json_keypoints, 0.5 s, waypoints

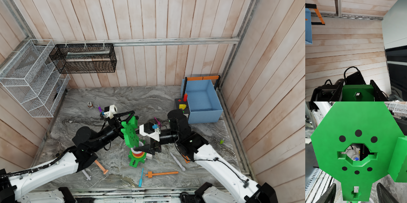R 184 -24 292, -1 98 -22, 100 3 9, 66. L 258 -13 357, 51 -82 25, -9 24 97, 38. Camera -115 -96 903, 63 1 -78, -2 -100 -3
{"right": {"points": [185.3, -141.6, 317.7, 141.8, -25.7, 287.7, 227.0, -23.3, 295.8]}, "left": {"points": [196.9, 86.2, 327.2, 255.5, -5.7, 385.3, 260.7, -19.5, 329.4]}}

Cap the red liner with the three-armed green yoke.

{"right": {"points": [185.2, -132.8, 313.2, 143.3, -16.1, 283.5, 229.1, -15.2, 290.5]}, "left": {"points": [196.9, 86.2, 327.2, 257.3, -10.1, 367.1, 259.2, -14.8, 347.7]}}
